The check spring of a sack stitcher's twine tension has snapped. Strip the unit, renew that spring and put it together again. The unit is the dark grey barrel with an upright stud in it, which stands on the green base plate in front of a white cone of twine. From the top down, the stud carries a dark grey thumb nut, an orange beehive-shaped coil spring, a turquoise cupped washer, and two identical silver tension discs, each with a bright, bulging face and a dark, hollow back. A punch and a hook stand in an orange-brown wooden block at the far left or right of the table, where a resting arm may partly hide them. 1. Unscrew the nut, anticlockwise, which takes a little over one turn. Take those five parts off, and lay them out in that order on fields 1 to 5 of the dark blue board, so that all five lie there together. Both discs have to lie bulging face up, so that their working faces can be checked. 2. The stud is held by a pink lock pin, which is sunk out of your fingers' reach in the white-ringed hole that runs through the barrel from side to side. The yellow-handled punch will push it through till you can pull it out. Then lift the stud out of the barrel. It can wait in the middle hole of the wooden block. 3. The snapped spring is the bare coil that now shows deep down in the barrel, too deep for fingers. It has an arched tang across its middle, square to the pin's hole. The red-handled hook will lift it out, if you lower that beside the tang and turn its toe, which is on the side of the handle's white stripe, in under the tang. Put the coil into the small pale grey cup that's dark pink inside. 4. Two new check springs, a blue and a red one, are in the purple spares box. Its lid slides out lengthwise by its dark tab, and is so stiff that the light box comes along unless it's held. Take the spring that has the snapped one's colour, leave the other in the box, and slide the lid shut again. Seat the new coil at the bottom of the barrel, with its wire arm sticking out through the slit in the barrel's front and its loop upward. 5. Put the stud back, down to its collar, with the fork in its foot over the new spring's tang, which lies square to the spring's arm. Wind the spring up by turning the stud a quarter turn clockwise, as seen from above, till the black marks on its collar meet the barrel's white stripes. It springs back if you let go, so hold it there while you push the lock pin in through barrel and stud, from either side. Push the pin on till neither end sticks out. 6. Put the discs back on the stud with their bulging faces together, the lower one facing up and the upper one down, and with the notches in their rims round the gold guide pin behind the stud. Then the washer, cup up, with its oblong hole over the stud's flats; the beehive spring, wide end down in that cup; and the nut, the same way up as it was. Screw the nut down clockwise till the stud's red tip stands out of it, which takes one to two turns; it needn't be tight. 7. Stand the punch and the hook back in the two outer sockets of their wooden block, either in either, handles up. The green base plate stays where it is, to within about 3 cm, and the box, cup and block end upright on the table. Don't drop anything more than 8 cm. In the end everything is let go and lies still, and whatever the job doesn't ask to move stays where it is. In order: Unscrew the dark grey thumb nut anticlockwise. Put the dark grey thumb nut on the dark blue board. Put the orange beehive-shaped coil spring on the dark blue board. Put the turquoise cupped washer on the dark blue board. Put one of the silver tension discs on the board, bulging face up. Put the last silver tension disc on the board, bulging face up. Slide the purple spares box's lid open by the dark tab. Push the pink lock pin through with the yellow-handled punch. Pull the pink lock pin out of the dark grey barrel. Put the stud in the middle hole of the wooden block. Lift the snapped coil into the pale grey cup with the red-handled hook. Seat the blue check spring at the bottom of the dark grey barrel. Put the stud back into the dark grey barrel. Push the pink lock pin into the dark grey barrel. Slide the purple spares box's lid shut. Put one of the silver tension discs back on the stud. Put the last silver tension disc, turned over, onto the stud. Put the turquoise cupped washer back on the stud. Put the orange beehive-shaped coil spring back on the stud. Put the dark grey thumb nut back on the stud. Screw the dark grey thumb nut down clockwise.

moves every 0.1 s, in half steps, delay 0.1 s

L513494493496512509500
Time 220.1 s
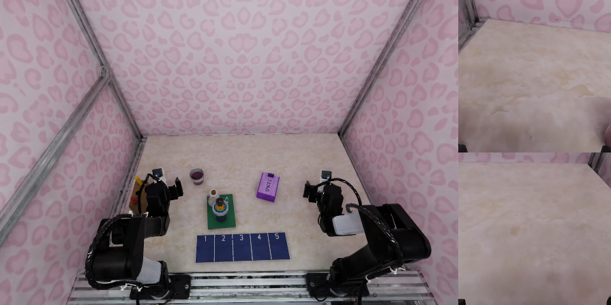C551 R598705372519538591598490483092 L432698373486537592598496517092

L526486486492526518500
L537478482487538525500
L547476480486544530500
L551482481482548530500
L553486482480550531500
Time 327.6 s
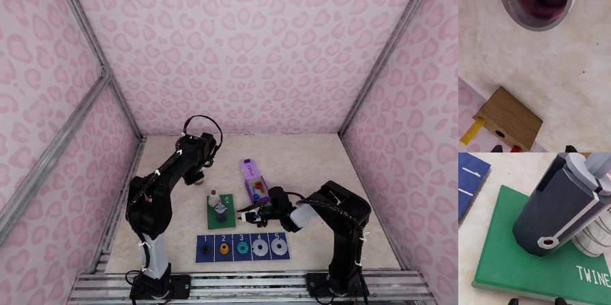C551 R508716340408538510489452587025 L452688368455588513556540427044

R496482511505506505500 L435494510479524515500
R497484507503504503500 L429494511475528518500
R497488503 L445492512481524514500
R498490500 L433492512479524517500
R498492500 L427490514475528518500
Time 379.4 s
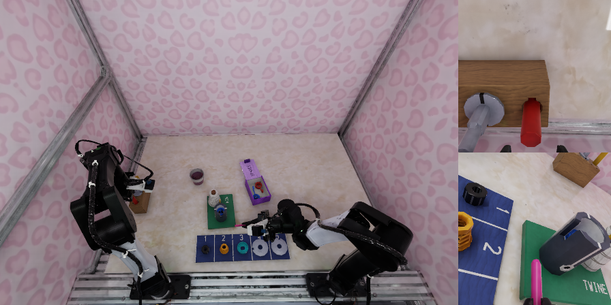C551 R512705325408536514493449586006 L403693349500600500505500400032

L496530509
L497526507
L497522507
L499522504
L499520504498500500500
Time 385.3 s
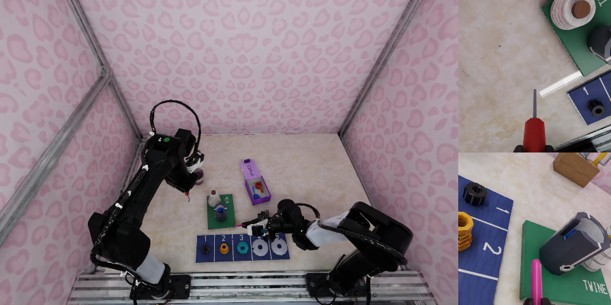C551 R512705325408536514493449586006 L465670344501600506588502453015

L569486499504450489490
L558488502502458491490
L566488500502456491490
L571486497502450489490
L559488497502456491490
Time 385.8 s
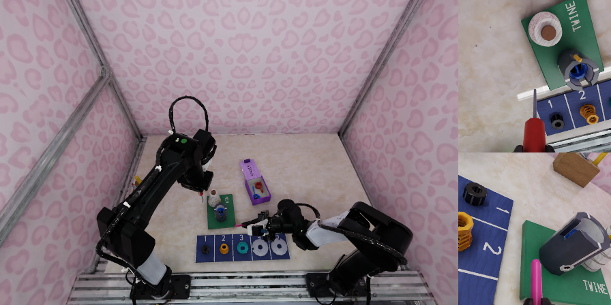C551 R512705325408536514493449586006 L477669343503600507597499476015

L563496497500456492490
L557504498497456495490
L551506501497460497490
L541516501496468499490
L529520500494474501490
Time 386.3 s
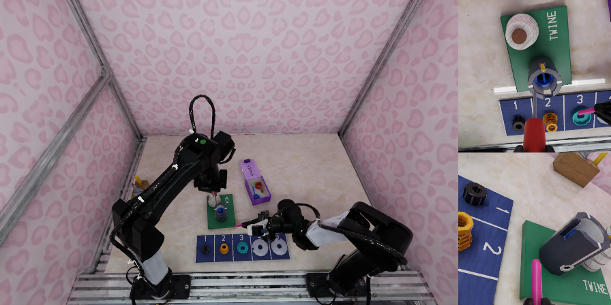C551 R512705325408536514493449586006 L487670342503600505600497495015

L521522502494480501490
L519520502496484501490
L516516501498488500490
L516514501498490500490
L515512501498492500490
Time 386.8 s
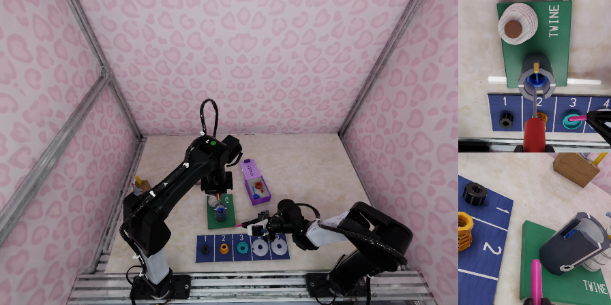C551 R512705325408536514493449586006 L490674341500600501600500506015

L513514503
L511512504
L509510504
L507512503
L506512501
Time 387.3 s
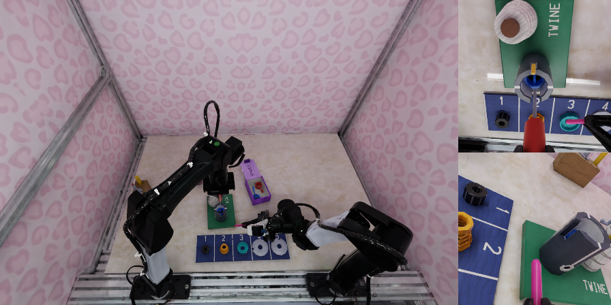C551 R512705325408536514493449586006 L492676341499600499600501508016

L506510501
L506506501
L504504501
L504504501
L504504499
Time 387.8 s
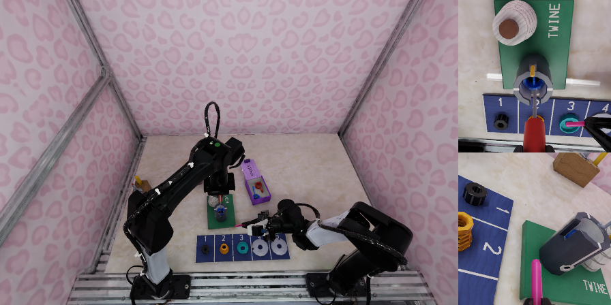C551 R512705325408536514493449586006 L492677342499600499600501509016

L504502499
hold
L502496502
L500496500
L498496498
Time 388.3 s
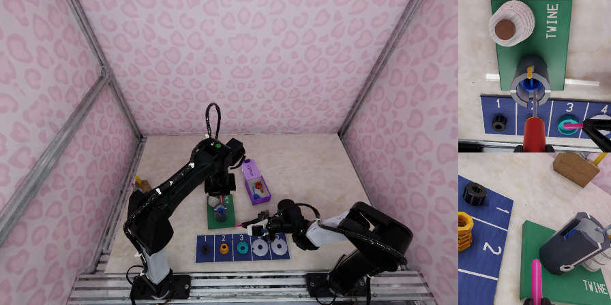C551 R512705325408536514493449586006 L492678342500600499600500509016

L498496498
L498496498
L500494500
L500494500
L500496500
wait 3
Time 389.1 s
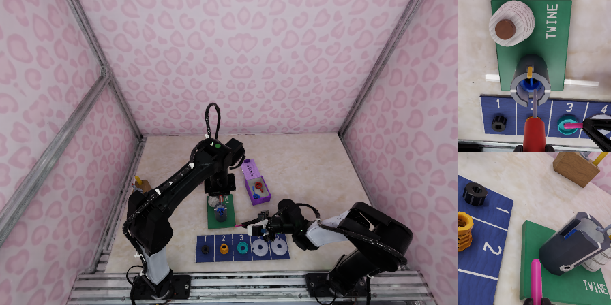C551 R512705325408536514493449586006 L492678342500600500600500509016

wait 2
L498506502
L498512502
L499520504
L498526502
L501522504
L501520504
L501518506
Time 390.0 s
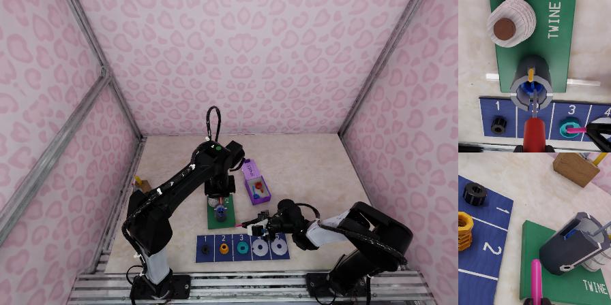C551 R512705325408536514493449586006 L492681341500600499600500509016

L501518504
L501518504
L498518502
L498512502
L498508502
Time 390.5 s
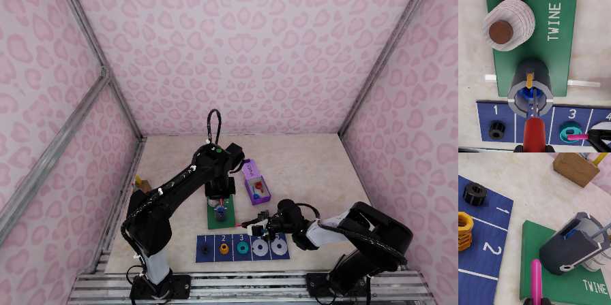C551 R512705325408536514493449586006 L492684341500600499600500509016

L500504502
L498504502
L498504500
L498506500
L498504500
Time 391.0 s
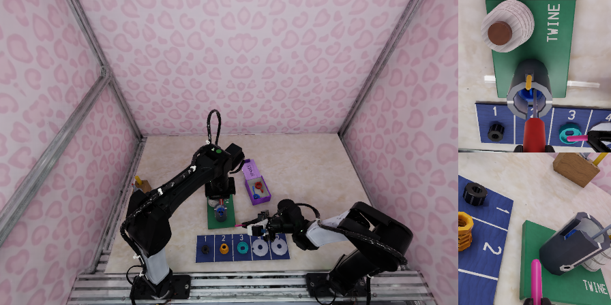C551 R512705325408536514493449586006 L492684341500600500600500509016

hold
hold
hold
L500506500
L500510502
L500514502
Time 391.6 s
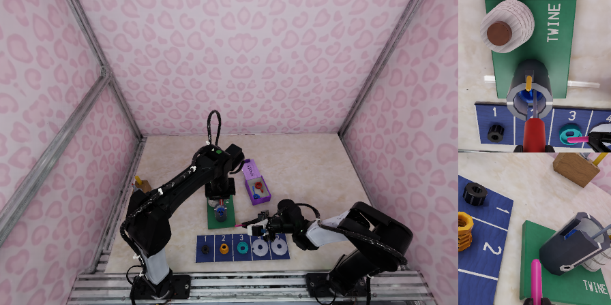C551 R512705325408536514493449586006 L492685341500600500600500509016

L501514504
L501516504
L503516503
L500516502
L500516502
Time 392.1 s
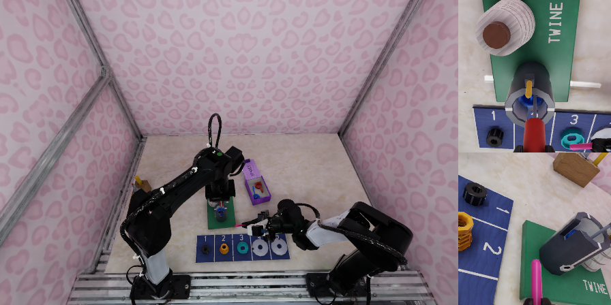C551 R512705325408536514493449586006 L492688341500600499600500509016

L500510502
L500504502
hold
hold
hold
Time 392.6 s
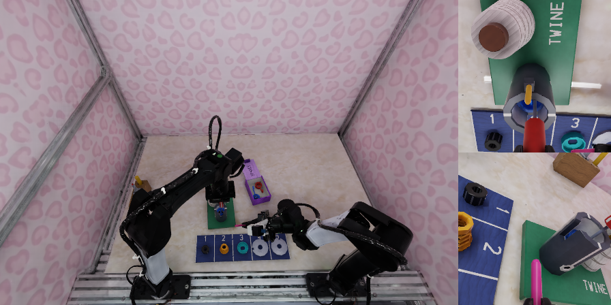C551 R512705325408536514493449586006 L492689341500600500600500509016

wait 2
L500500500500516500490
L500500500500532500490
L502500500500546500490
L502498498500554500490
L502498498500556500490
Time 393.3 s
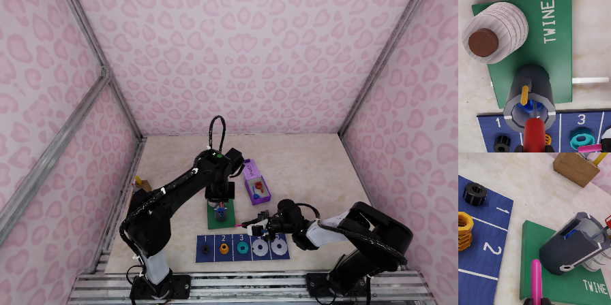C551 R512705325408536514493449586006 L492689341500600500600500494015

L502498498500558502490
L502500498500558502490
L502500498500560502490
L500500498500560500490
L500500498500560500490
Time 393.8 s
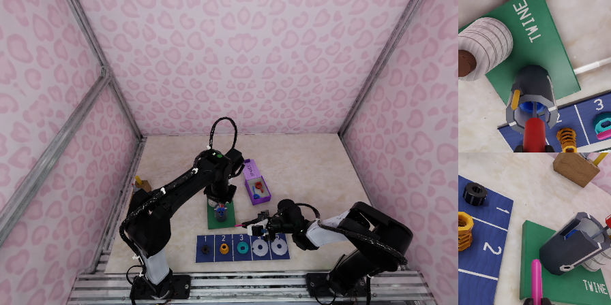C551 R512705325408536514493449586006 L492689341500600500591500458015

L500498498500560500490
L502498498500560502490
L502498498500560502490
L500498498500560502490
L500498498500560502490
